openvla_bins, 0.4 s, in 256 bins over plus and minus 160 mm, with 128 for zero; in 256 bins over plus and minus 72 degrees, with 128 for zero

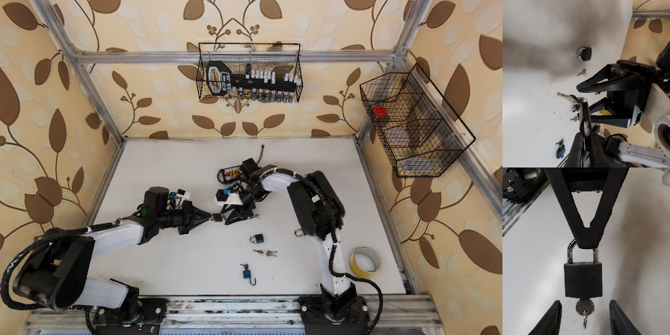R -89 173 916, -73 63 26, -35 -67 66, 44. L -150 166 878, 83 6 55, 41 -73 -54, 4. Camera 892, -1 -63 -78

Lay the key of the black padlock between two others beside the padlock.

128 128 128 128 128 128 0 129 129 127 128 128 128 0
